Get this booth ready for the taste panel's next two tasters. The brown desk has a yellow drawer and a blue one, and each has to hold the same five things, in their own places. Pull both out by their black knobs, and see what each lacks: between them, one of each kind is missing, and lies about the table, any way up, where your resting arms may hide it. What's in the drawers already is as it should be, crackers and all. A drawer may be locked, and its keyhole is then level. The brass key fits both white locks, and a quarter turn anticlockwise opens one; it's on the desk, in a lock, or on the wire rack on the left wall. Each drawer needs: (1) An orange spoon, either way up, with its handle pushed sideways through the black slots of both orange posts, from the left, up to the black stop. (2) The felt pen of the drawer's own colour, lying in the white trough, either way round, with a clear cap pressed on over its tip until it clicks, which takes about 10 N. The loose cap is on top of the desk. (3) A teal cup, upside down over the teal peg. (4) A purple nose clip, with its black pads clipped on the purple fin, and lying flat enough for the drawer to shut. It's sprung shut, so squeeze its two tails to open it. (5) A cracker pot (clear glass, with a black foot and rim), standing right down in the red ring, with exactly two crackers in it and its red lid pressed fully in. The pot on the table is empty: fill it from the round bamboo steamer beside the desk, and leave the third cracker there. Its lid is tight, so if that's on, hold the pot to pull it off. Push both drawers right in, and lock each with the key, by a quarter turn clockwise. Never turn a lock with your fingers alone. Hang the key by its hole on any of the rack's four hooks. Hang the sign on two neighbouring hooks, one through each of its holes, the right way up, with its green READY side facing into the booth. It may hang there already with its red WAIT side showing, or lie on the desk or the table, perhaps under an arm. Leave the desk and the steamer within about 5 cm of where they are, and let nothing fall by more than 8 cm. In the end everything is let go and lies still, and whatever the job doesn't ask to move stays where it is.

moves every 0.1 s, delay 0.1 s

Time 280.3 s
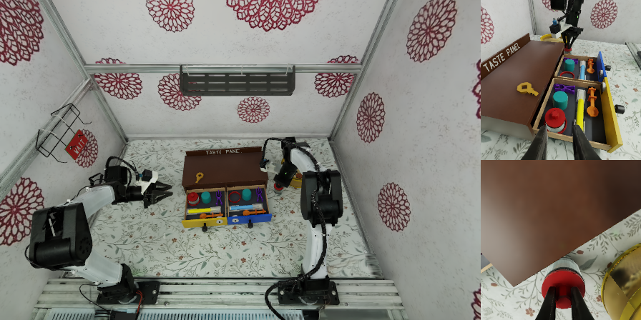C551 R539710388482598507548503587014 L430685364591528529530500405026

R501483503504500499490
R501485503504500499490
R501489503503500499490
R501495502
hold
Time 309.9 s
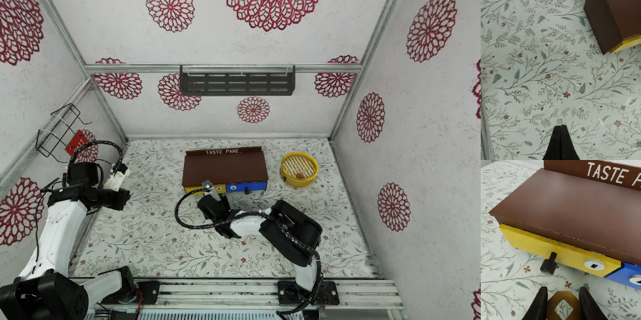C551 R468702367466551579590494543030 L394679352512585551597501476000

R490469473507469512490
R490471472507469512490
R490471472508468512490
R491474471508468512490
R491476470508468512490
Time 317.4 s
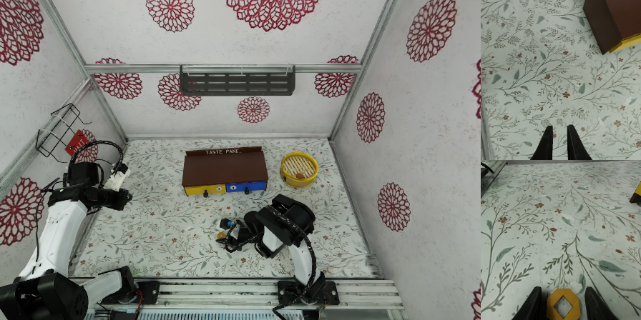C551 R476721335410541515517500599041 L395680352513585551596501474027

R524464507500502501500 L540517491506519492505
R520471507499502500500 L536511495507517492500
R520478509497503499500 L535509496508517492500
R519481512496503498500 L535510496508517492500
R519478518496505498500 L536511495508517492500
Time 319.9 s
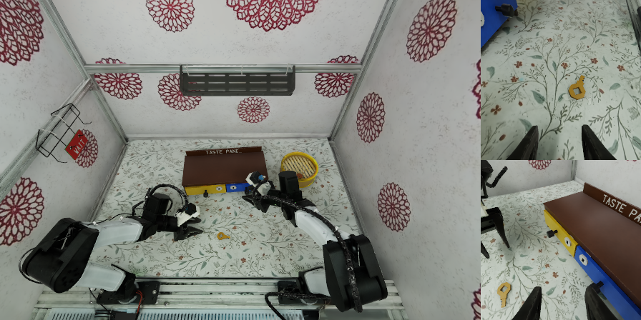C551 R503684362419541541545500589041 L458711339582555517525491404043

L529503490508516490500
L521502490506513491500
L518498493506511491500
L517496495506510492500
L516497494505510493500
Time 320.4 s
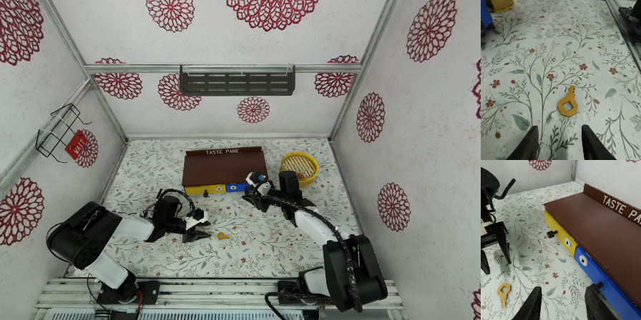C551 R503684362419541541545500589041 L466715337587549508512495401043

L514496495505509493500
L512495496504509493500
L512496495503508494500
L512497494503508494500
L511497493503508494500
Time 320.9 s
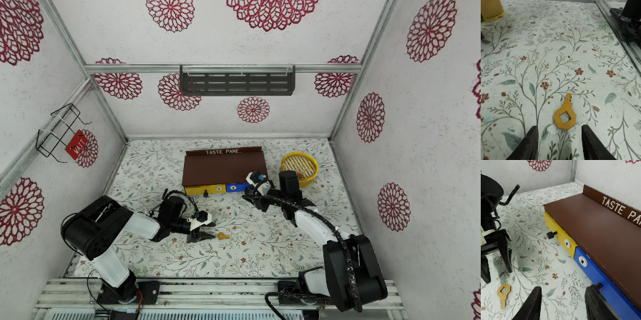C551 R503683362419541542545500589041 L471717336589546503505498400043

L507497494502506495500
L504495496502505496500
L503494496502504496500
L503494496501504496500
L502495495501504496500
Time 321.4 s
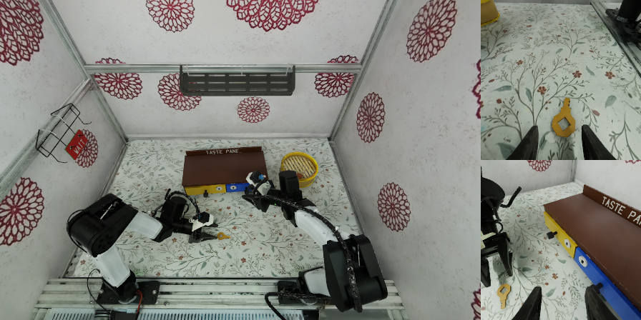C551 R503683362419541542545500589041 L472717336590545502502499400043

L502497495500503497500
L501499496
L500500497
L499501498
L499502498
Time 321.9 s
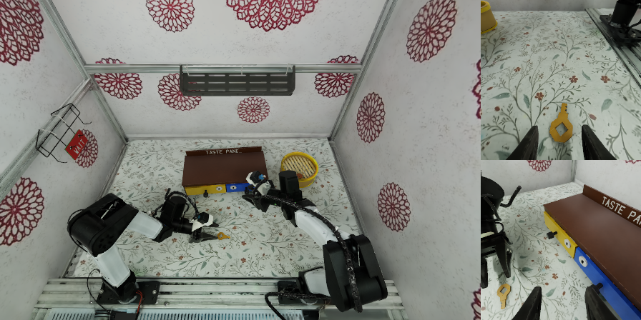C551 R503683362419541542545500589041 L473715335591541499499501400043

L499502499
L499502499
L499502499
L499502499
L499502499
L499502499
L499502499
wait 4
L504507501
L508512501
L510515502
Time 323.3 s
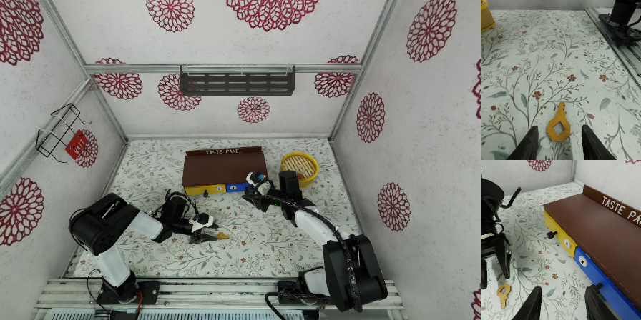C551 R503683362419541542545500589041 L474717334591541498498499400043

L509508505502498500500
L508503509504497499500
L508501511505496499500
L508504510504496499500
L506502510503497499500
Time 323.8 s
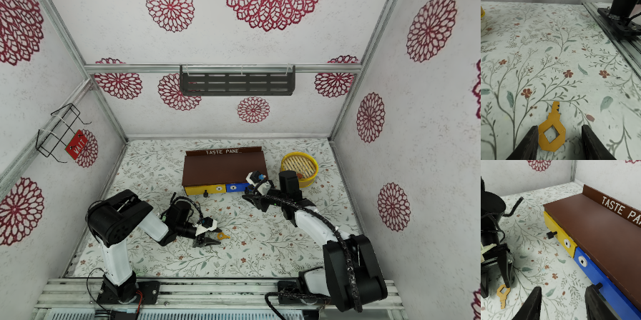C551 R503683362419541542546500589041 L476722333591542496497497400043

L506504509502497500500
L505506508501497501500
L506508508501497501500
L505508507500497502500
L503504507501497502500
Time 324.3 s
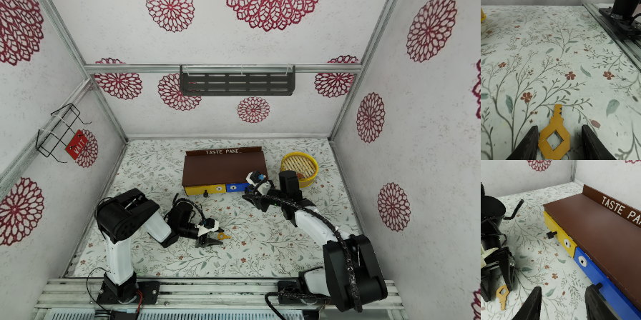C551 R503683362419541542546500589041 L478723333592540497497500400043

L502504507500496502500
L501504507500496502500
L500504507500496502500
L500504506500497502500
L500504506500497502500
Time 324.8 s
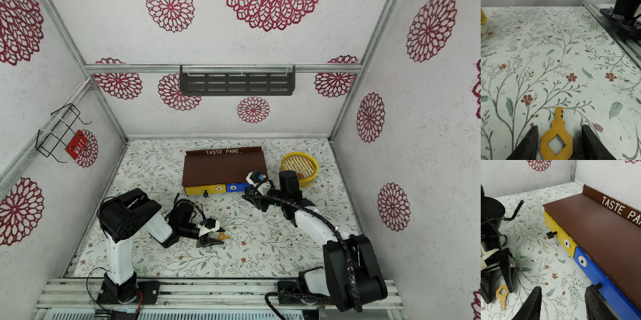C551 R503683362419541542546500589041 L479723334592540498497501400043

L499503505499498502500
L499503504
L498503502
L498503501
L498503500
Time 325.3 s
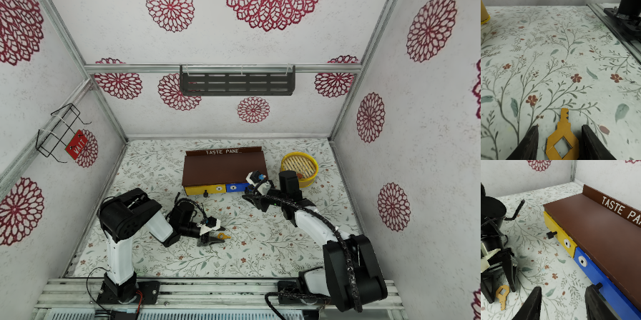C551 R503683362419541542546500589041 L480723335592540499499501400043

L498503499
L498503499
L498503498
L498503498
L499503498
L499503498
L499503498
L498503498499500501475
L498503498499500501475
L498503497499500501487
L498503497499500501490
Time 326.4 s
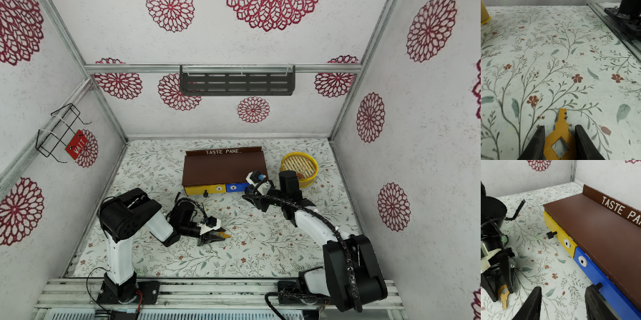C551 R503683362419541542546500589041 L480723335591540499499501400030

L498503497499500501490
L498502498499500501490
L498488498499499501490
L499473499498498501490
L498469504495491501490
L501467511493486499490
L505469517493482496490
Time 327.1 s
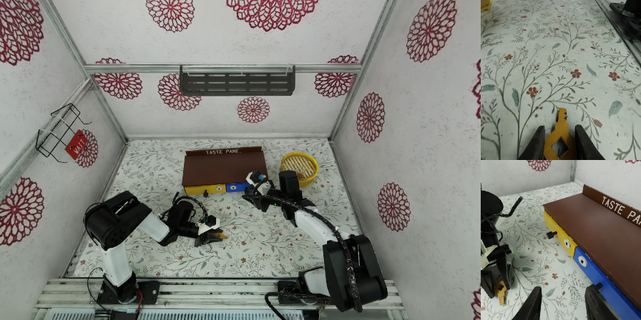C551 R503683362419541542546500589041 L477722334588548502506494400030

L507471519492480494490
L509470521493479491490
L510467523494477489490
L511464526496476487490
L510464527497476486490
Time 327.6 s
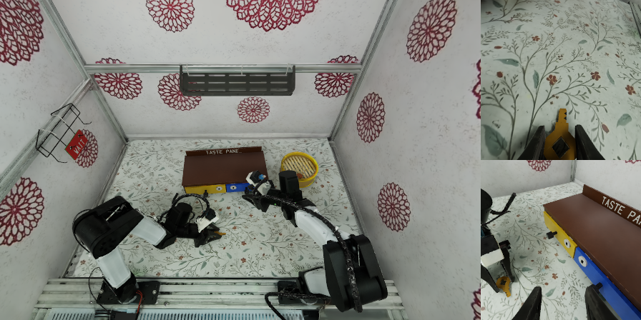C551 R503683362419541542546500589041 L475722337582555516533478408030

L510464528497475485490
L510463528497475483490
L510463528498475482490
L509462528498475481490
L509462527498475479490
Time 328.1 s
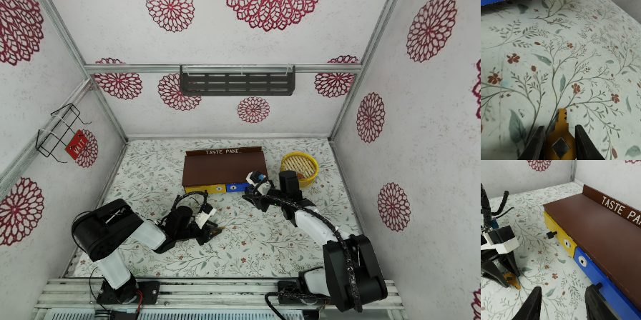C551 R503683362419541542546500589041 L474722342576556534558465427030

L510462526498476478490
L511461526499476476490
L512461526500477475490
L512460526501477473490
L511460525501477472490
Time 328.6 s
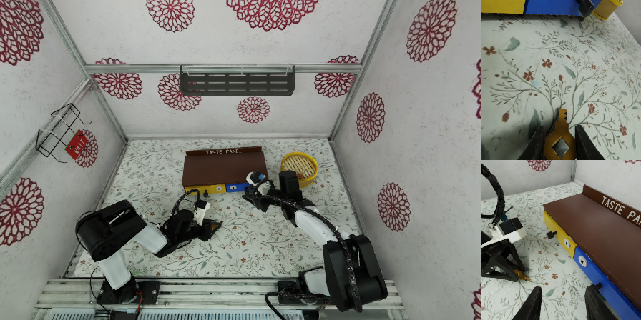C551 R503683362419541542546500589041 L472721346568553550573451453030

L511460525501478471490
L510459524501478471490
L510459524501479470490
L510459523502479469490
L511458523503479467490
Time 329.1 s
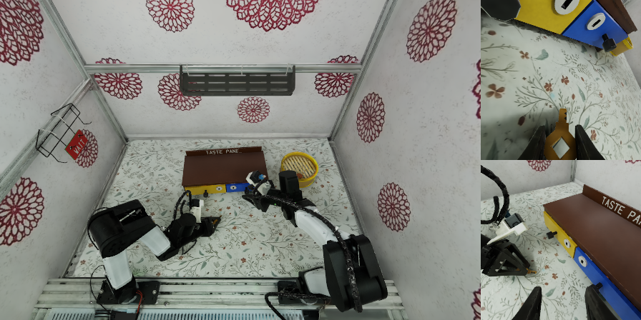C551 R503683362419541542546500589041 L472721351560549563575438477030

L512458523503480467490
L512458523504480466490
L512458524504481465490
L512457523504481464490
L512457522504482464490
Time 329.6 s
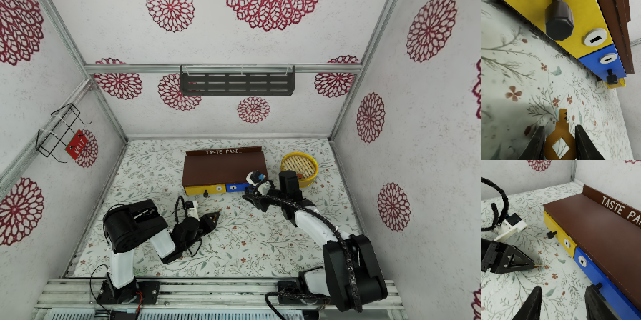C551 R503683362419541542546500589041 L470720355550540577561421502030

L512458520505483464490
L512459519505483463490
L512460519506484462490
L511461518506484462490
L510462519506485462490
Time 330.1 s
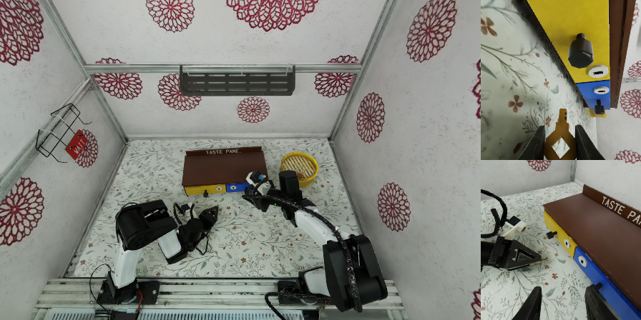C551 R503683362419541542546500589041 L470718360539531587537408517030

L509463520506486463490
L510464516506490469490
L511465516508495475490
L511466515508498480490
L512467516509500483490
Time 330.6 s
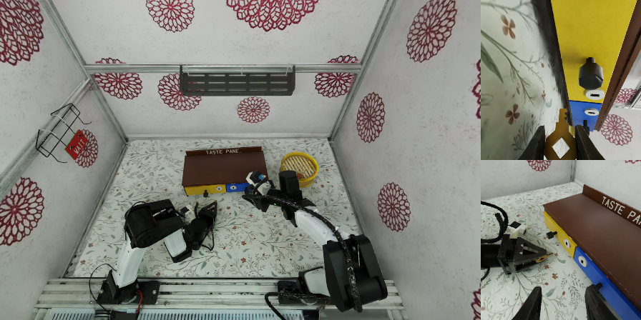C551 R503683362419541542546500589041 L470717364530526592515404522030

L512467516509501484490
L511468517509501485490
L512468517509502485490
L514468514509503486490
L515469510509504486490
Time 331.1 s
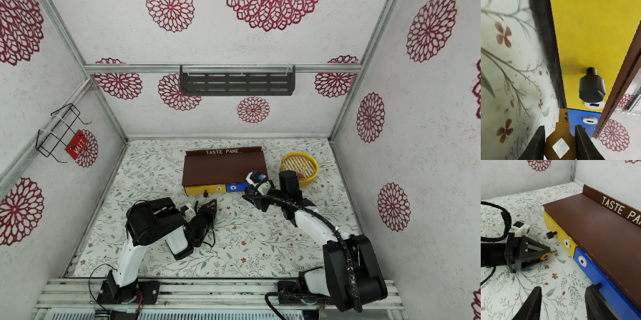C551 R503683362419541542546500589041 L469717368528525593511403523030

L515469508509504486490
L516469507509504486490
L516469507509504487490
L515469507508504487490
L513470506508503487490
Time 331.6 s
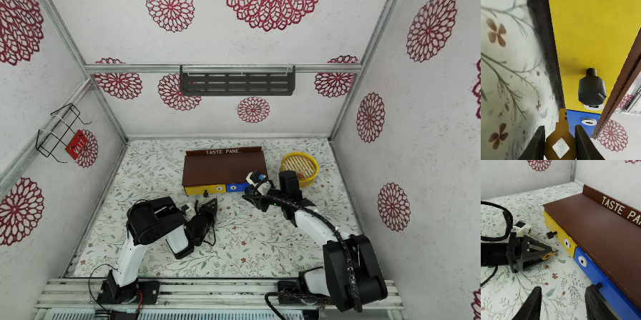C551 R503683362419541542546500589041 L470717368529524593510403522030

L509473505508502489490
L506476504507501491490
L504480503506501493490
L502486502504500495490
L501490501503500497490
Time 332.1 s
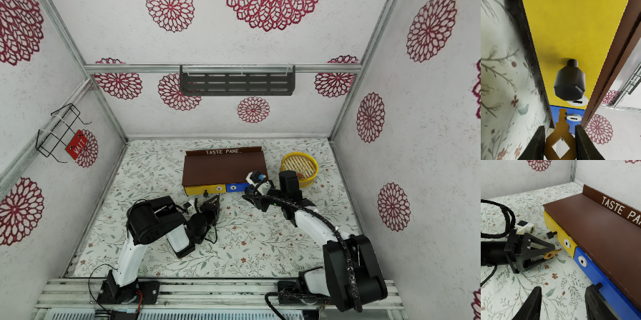C551 R503683362419541542546500589041 L473712370533517593502401517030

L500493501
L500496500
L500498500
hold
hold
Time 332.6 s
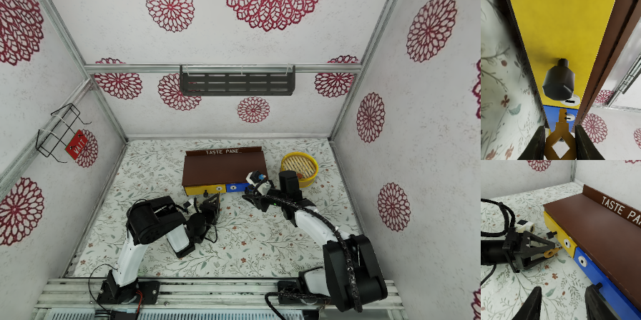C551 R503683362419541542546500589041 L473710370533514593500401515030

L501496501502499500490
L501494502505498501490
L501494502505498501490
L500498501503498501490
L498504499501498502490
L498507499500498502490
L498507499500498503490
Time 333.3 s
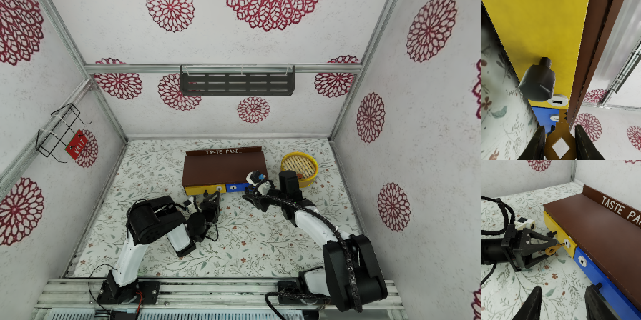C551 R503683362419541542546500589041 L473707371533509594498401511030

L498508499499499503490
L498508499
L499507499
L499506499
L500503499
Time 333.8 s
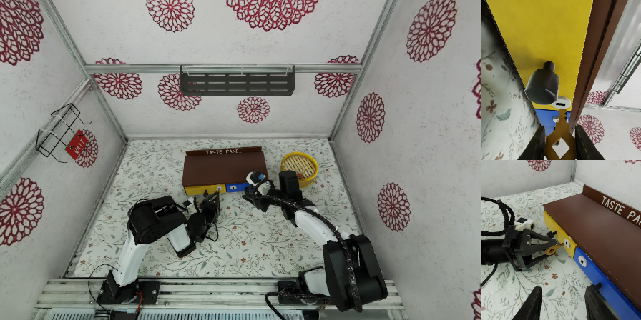C551 R503683362419541542546500589041 L473708371531510594499401511030

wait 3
L500502502500500500490
L500502505
L500502505
L501501504
L501500502
